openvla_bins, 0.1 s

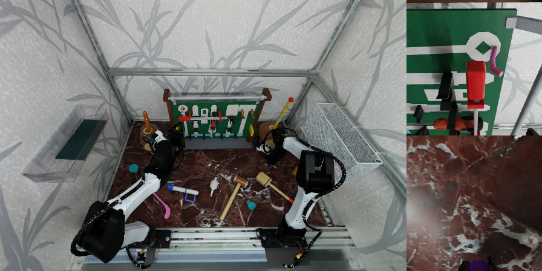R 391 157 979, 0 55 83, 76 -54 36, 15. L -102 -28 776, 23 -75 62, 1 -63 -78, 72. Camera 883, 1 -64 -77

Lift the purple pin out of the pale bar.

128 128 128 127 128 128 82 128 128 128 128 128 128 197
